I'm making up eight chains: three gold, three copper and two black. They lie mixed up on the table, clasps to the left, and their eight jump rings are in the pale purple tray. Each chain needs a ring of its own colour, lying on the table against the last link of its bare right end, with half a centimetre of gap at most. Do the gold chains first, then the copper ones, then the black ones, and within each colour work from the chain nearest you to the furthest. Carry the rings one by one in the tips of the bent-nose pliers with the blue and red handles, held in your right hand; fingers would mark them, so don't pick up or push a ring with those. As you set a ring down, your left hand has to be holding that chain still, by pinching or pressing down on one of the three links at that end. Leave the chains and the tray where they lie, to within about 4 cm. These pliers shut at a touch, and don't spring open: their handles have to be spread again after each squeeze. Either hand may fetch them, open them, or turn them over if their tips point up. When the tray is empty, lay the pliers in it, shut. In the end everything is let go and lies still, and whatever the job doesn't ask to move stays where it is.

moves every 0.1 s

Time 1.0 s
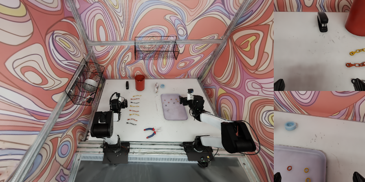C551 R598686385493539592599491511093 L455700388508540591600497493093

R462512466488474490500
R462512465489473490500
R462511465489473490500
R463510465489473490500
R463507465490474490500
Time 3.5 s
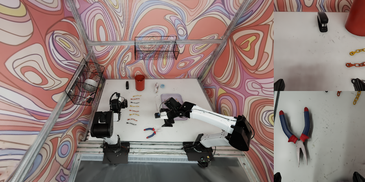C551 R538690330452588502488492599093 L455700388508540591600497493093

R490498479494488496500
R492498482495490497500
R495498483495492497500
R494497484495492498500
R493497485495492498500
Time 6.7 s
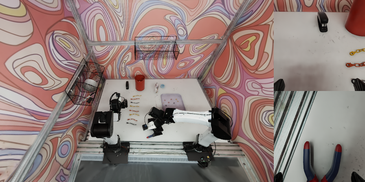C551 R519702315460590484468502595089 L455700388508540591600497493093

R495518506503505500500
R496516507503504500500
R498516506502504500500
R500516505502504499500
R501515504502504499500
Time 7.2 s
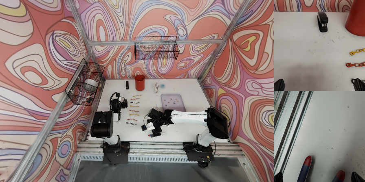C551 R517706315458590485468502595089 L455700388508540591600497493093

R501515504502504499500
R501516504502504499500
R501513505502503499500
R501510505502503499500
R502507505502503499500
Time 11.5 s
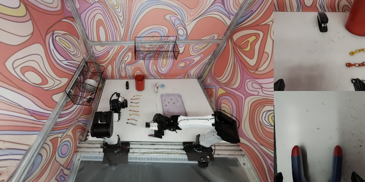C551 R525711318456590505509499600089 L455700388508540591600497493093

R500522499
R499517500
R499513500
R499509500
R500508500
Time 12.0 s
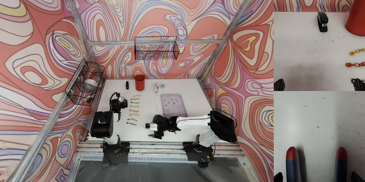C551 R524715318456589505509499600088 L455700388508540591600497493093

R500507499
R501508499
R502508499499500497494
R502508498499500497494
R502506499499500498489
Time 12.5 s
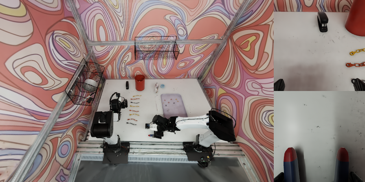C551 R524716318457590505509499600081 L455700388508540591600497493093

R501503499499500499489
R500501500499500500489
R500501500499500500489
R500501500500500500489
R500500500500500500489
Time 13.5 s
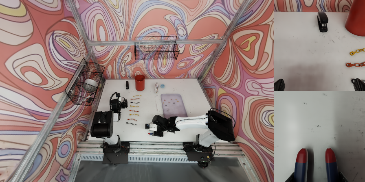C551 R524717318457590504509499600053 L455700388508540591600497493093

R501500500500500500494
R501500500500500500494
R500500499500500500504
R498490500501500503500
R496480501502500505500
R496468501502500505500
R495456502502500505500
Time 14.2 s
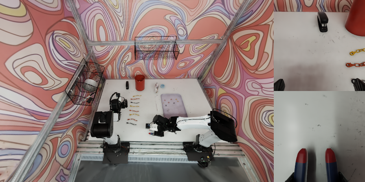C551 R525714317456590505509499600053 L455700388508540591600497493093

R494454502502499504500
R493456503501499504500
R496470502
R499481500
R498487500
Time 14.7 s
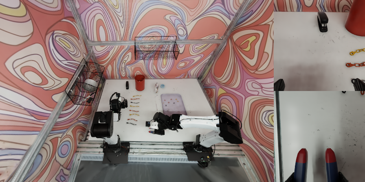C551 R525705317456590505509499600053 L455700388508540591600497493093

R496486501501499503500
R494485502502499504500
R493484503502499504500
R493485503502499505500
R494488502501500504500
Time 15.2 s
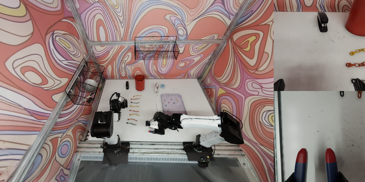C551 R524703318454589505509498600053 L455700388508540591600497493093

R497494501
R498498500
hold
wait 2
R499489502500501501490 L501495500
R499478503499502502490 L501489499
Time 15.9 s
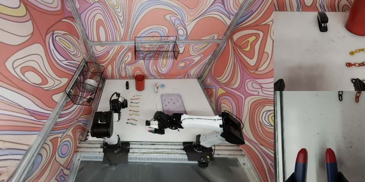C551 R523700318453588506509498600053 L455700388508541591600497493093

R500467507497505505490 L503481498499501498500
R502462510494507508490 L505472498499501496500
R506468514491511510490 L510469498498503493493
R507475515489513512490 L515471495496504489493
R506484515487515513490 L520477491492506486493
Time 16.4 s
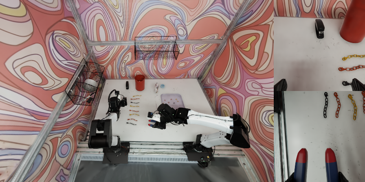C551 R523686324441581507520506598053 L456690387511540591599491492086

R504490515486515515490 L525481487490507484500
R502497516485515517490 L529485486490508482494
R500501517485515518490 L531489484489509481495
R498500518486516519490 L531493483489509480493
R495496519488516521490 L532493484489509479500
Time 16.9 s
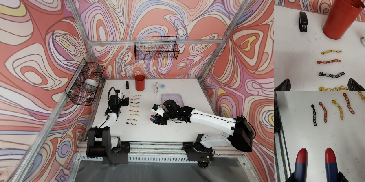C551 R526686332430571508537527589053 L465686382527546584594470486076

R494493520488516522490 L533492484491509479494
R495492522489516522490 L533491485491509478500
R495491523489516523490 L533490485492509478494
R496491523489516523490 L532490485492509478495
R496491524489516523490 L533490484492509479493
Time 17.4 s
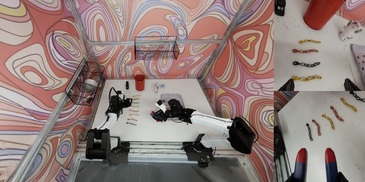C551 R527686340418555516547548574053 L475686377545547576583446484066

R496490525490516523490 L532491483492509479500
R496491525490516523490 L532493482492509479494
R497494525489516522490 L532495481491509479500
R498494526489517522490 L532495481492509479494
R499492527489517523490 L532492482493509478500
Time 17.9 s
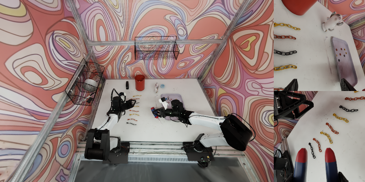C551 R527686348412539527547569555053 L486686371562542566566427485057

R500491527490518523490 L531491483493508478493
R502491528490519523490 L530491484493508478495
R503490529491520522490 L530491484493509479494
R505489531491521522490 L530492484493509479500
R507489531491521522490 L530492484493509479500
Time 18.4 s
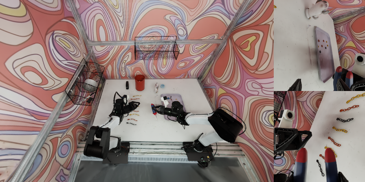C551 R526686357411524540539586534053 L496686365576532556545412489048

R508489531491522523490 L529490484493509478500
R510491531491522523490 L529489485494509478500
R510491530491522523490 L528487485494508478500
R511490529491522522490 L527485486495508479500
R511489527492521521490 L523483487497507481500
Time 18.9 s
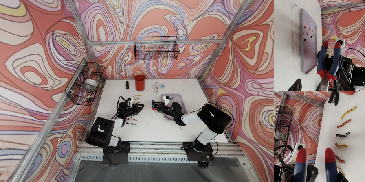C551 R528686366418514555527595515053 L506688359586521547525403498048

R509488522495517518490 L517482491500505485500
R507488519496515516490 L514483492500505487500
R505488516497513515490 L513485493501504488500
R504488515498512514490 L512489492500504490500
R504491511499510511490 L509492492500504492500
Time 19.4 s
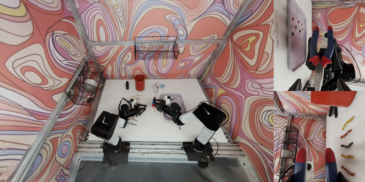C551 R530685372427508567513599502053 L511686357590509542509400501048

R504492510499509510490 L507490494500503493500
R504492510499509510490 L508492494500503493500
R503493509499508509490 L508494493500503494500
R503494508500507508490 L507496493499503495500
R503495507500507507490 L505495494500502495500
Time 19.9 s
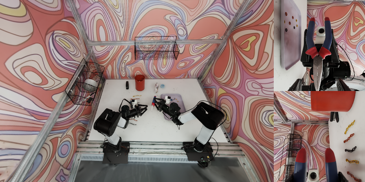C551 R530685375431506572506600498053 L514684356592504540503400502048

R503495505501506506490 L504495496500502496500
R503495504501505505490 L503497496
R503495503502504504490 L502497497
R502495502502503504490 L502497497
R502495502503503504490 L502499497
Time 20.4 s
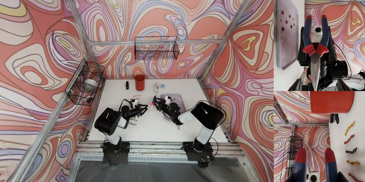C551 R530685376432506573505600496053 L514683355592502539501400503048

R502495502503503504490 L502499497
R502495501502503503490 L502500497
R501495500502502502490 L501500498
R501496500
hold
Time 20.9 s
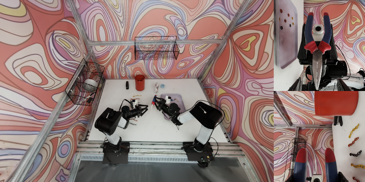C551 R531683376434501575501600499053 L515683355592501538500400502048

hold
R500503499
R500504499
R500504499
R500503499
R500503499
R500503499
R500503499
R500503499 L504501501
R500503499 L508501503
R500503499 L514500506
R500503499 L516497510
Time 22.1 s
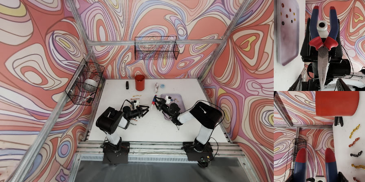C551 R531683376434501575501600499053 L518685353594502535501400504048

R500502500 L516494513503497499500
L510494513502496499500
L508495512502496500500
L507494513502496499500
L509495512502497499500
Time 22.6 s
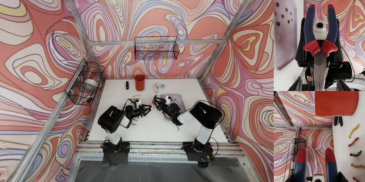C551 R531683376434501575501600499053 L522684355594502535501400503048

L509497512501497500500
L506496511502497500500
L506495511502497500500
L506498511501497500500
L505499509501497500500
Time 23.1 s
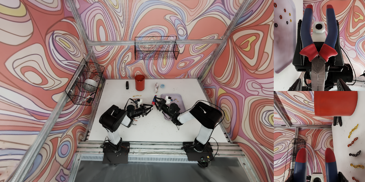C551 R531684376434502575501600498053 L524684356593501536500400502048

L503499509501497500500
L502497508501497500500
L501496508502497500500
L501496508502497500493
L501496508502497500493
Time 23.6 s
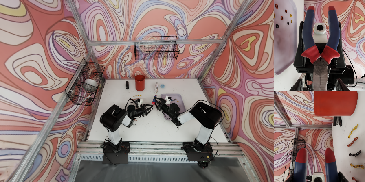C551 R531684376434502575501600498053 L525684356593501537500400503043

L501496507501498500486
L501498504501499500486
L500500502500500500486
L500500500500500500486
L500500500500500500486
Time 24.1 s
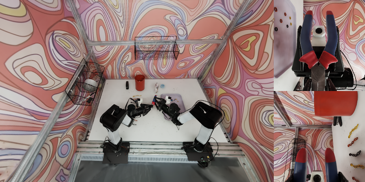C551 R531684376434502575501600499053 L525684358592502538501400503018

L500500500501500500488
L500498500501500500491
L500498500501500500494
L500498500501500500494
hold
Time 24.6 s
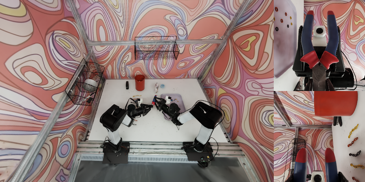C551 R531684376434502575501600499053 L525684358592502538501400503017

hold
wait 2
R500499500500500500527
R500500500500500500527
R500500500500500500518 L500497500
L500495500
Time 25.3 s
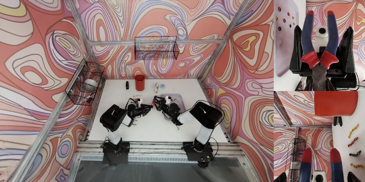C551 R531683376434502575501600499079 L525685358592504538502400504017

L500494500
L500494500
R504498498 L500494500
R509495496 L500494500
R519495491 L500494500
R528497487 L500495500
R537502483 L500496500
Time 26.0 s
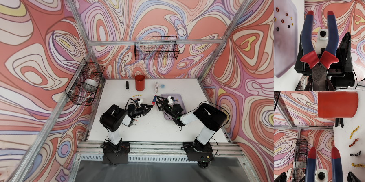C551 R535681375435501576500600500079 L525684358592502538502400503017

R539503481 L500498500
R528502484
R518500486502495497500 L499503499505504502490
R512500486504492494500 L498507498511508505490
R510502486506489490500 L498510498516512508490
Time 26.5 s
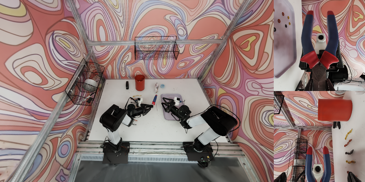C551 R548680370434501575503600502079 L525683358594500535502400496017

R506504487507487486500 L497515498519514510490
R501508486507484483493 L497520495519516512490
R499512485506483480493 L498524493518516513490
R499512485507482480489 L497527491517517514490
R498511486507482480493 L497528491516517514490
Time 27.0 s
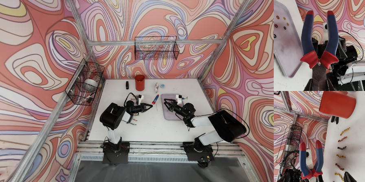C551 R551679368424505564521596517068 L524684358598503521510406467017

R498511487507482480492 L496530491515517514490
R498511486507482480495 L496529491515517514490
R499512486507482480494 L495528490515517513490
R500513485506483480500 L494526489516517513490
R501514485505483480493 L492524488516517512490
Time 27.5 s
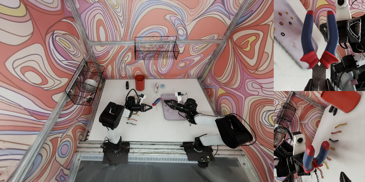C551 R551679366416516551537586535058 L524690359599515506515419443017

R502514484505483480495 L492522487516517512490
R502514484505483480494 L491522486515518512490
R503515483505483480500 L491523484514518512490
R503514483505483480493 L490523481513518511490
R504514482505483480495 L489524479511518511490
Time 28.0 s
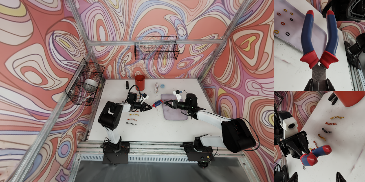C551 R552679365413531539549569553048 L523693360596528496513442420017

R505513481505483481493 L488525479510518511490
R506513480505483481495 L488526481510517512490
R506512480505483481494 L487528481509516513490
R506511480504483481500 L487529480509516513490
R506512480504484481493 L488528480509516513490
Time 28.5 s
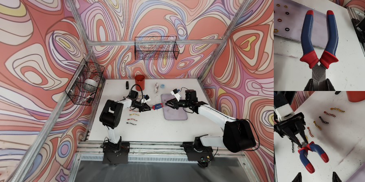C551 R553678363416545529551548572039 L521696359590543489504467406017

R507515480503484480495 L488527481508516513490
R508519481502485480494 L489525481508516513490
R509518481502485479500 L490524479508516513490
R508517481503485479500 L491524478508517513490
R507515480503485479500 L490524478508516513490
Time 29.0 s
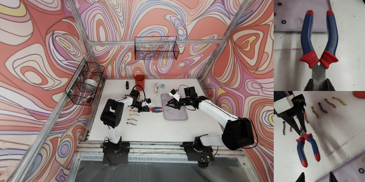C551 R556679361424560523546526585032 L519701359580559488491491401017

R507516480503485479500 L490522480508516513490
R508518480502486479500 L490522481508516513490
R509521481502486480500 L491524482503512510490
R509524481502487480500 L492526482497508506490
R509527483501488482500 L493528482493504504490
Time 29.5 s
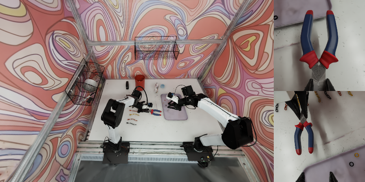C551 R557682358435574519534506594032 L518706359572569490478509403017

R507528484500490485500 L494530481490503503490
R506524487498494489500 L493527478488502503490
R506524486496496492500 L493524478487502503490
R505524486495497493500 L494521477487502503490
R504524487494498494500 L494521477487501503490
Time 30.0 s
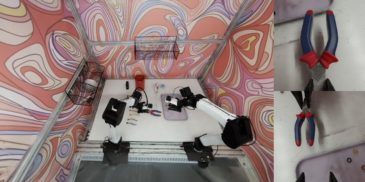C551 R558687357442579519528497596032 L518709360571569491478510403017

R502522488495498495500 L493521476487501503490
R502520488494498496500 L493520476487501503490
R502520488494499497500 L493521475486501503490
R502520488494499498500 L494522475486501503490
R502519488493499498500 L493522475486501503490
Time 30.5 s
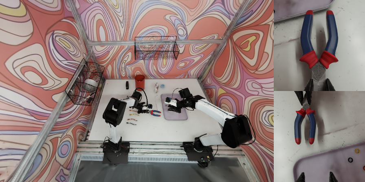C551 R559691357444580519526496597032 L518711360571570492478512403017

R501516488493500498500 L493520475485501503490
R501513489494500498500 L494518475486502502490
R501511488494500498500 L494517475486502502490
R501512487493500498500 L494516475486501502490
R502511487493500498500 L493516475486501502490
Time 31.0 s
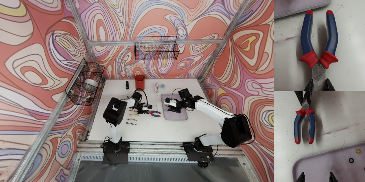C551 R559692357444581518525495597032 L518713359571570490478509403017

R502510488493500498500 L494513476487501502490
R502508490494500499500 L496507481489501501490
R501505493495500499500 L499501487492501500490
R501503495497501500500 L500499492495501499490
R500501498 L500499496
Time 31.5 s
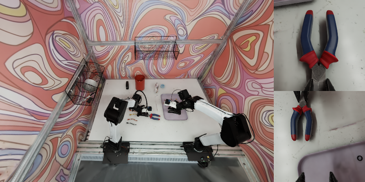C551 R559695354445583514525500597032 L517716354569570482477499403017

hold
R499498500
R499498501 L500499502
R499498501 L500499503
R499498501 L500499503
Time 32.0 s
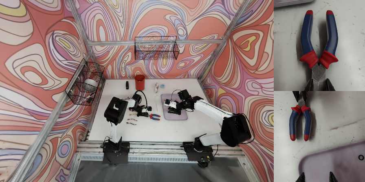C551 R559695354445583514526501597032 L517716354570569482476498403017

R499498501 L501499503
R499498501 L501499503
R499498501 L501499503
R499498501 L500499502
R499498501 L500499502
R499498501 L500499502501500500514
R499498501 L500499502501500500514
R499498501 L500500501500500500518
R499498501 L498502500500500501507
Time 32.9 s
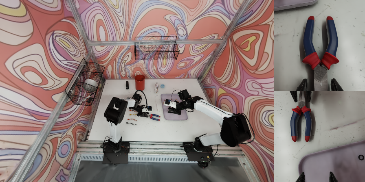C551 R559695354445583514526501597032 L517715354571568482476499403034

L497500499
L497498499
L495492500
L492486501
R494499499501500500494 L485480503
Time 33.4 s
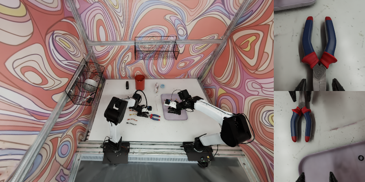C551 R559695354445582514526501597031 L517714354570569481475498403035

R489499498501500500494 L478474504
R480501496500500500489 L468475505502500501495
R475504497500501499492 L460479504501501501495
R481505499 L467486500
R478511501500504497490 L469493497499503501500
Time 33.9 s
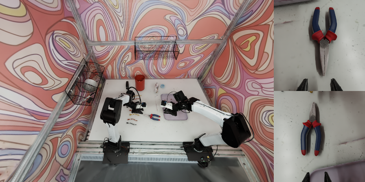C551 R550693350442581512521501598019 L505708359570569484478500402031

R474517502500505497494 L471497495499504501500
R474520501500504496494 L474498496500503501500
R478523502500505497494 L475503497
R483524505501506497495 L480508495498502501500
R486524505501505497495 L482510495497502502500
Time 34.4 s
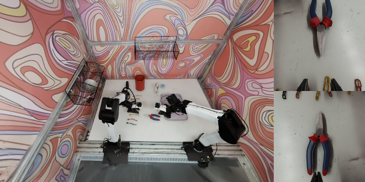C551 R538698348442581511521502598001 L496707360570569484476502403031

R490520506501505497500 L486509495497502502500
R494519507501505497500 L488508496498502502500
R497519507501504497500 L490508496498502502500
R499520505501503496500 L490509496498501502500
R500520504501503496504 L490510495497500502500
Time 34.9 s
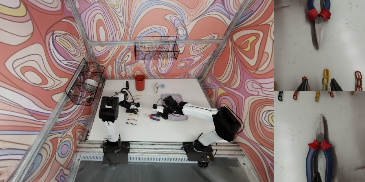C551 R534702348443581512523502597000 L493710360571569483474503403031

R500518504501503497500 L491509495497500503500
R501518504501503497500 L492511494497500503500
R502519504501503497500 L493512494497500503500
R503517504501502496500 L493512494497500503500
R504515504501502496500 L493511494497500503500
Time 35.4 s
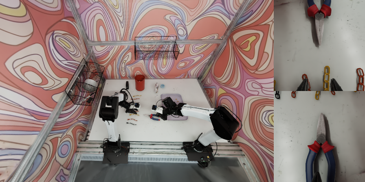C551 R533705348442581513524502597000 L492711361571569483474503403031

R504512505501502496500 L494509493497500503500
R504511504501502497500 L494508493497500503500
R504511504501502496500 L494508493497500503500
R505511503501502496500 L494508493496500503500
R505510502500502497500 L495507493496500503500
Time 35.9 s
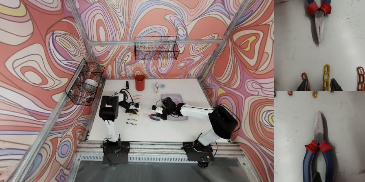C551 R534707349444582514525501597000 L491712361570569483474502403031

R503506501 L496506493497500503500
R501502502 L497503494
L498501496
L499499498
hold
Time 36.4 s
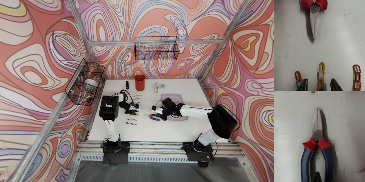C551 R534708349445582514525500597000 L490714359569570481474499403031

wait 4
L501498501
L501498501
L501498501
L501498501
R499501500 L501498501
R498503500 L501498501
R498508500
R499512500
